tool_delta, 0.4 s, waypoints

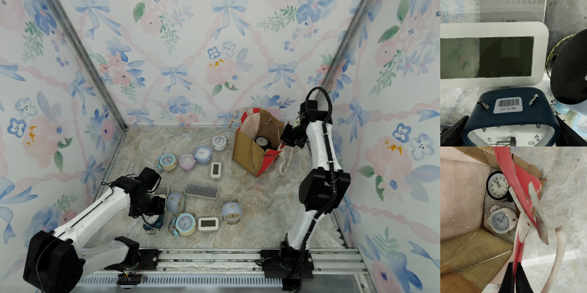R 293 658 553, -20 91 35, 85 34 -39, 4. L -286 797 285, 1 100 3, 100 -1 6, 87. Camera 884, 0 78 63, 100 0 0

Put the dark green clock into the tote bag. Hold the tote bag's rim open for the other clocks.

R421501477504489484496 L490495481502497500459
